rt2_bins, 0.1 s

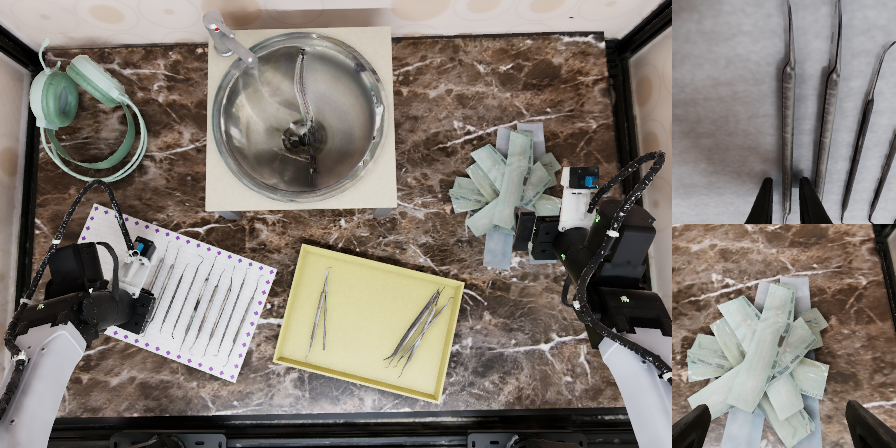R 401 -332 115, 63 0 -78, 1 -100 1, 94. L 262 365 19, 8 -3 -100, -35 -94 0, 17. Camera 282 2 885, 13 1 -99, -1 -100 -2

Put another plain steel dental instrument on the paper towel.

0 128 128 128 128 128 128 0 127 126 139 127 129 128 211
